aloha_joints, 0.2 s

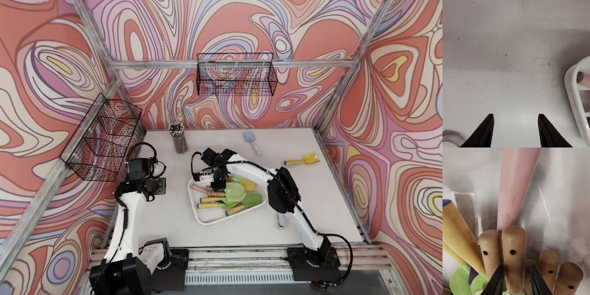R joints 50 136 121 -66 -8 -39, 301 95 61, -1 20 -98, 100 0 -1, 30. L joints 11 61 51 -52 5 8, 257 340 163, 48 2 -88, 4 -100 0, 50. Camera -122 64 892, 63 0 -78, -1 -100 -1
[0.199, 1.062, 0.889, -0.900, 0.079, 0.138, 0.54, 0.881, 2.380, 2.111, -1.149, -0.133, -0.680, 0.33]

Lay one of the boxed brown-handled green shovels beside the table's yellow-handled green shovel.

[0.199, 1.063, 0.889, -0.900, 0.079, 0.138, 0.54, 0.884, 2.396, 2.075, -1.106, -0.117, -0.675, 0.33]
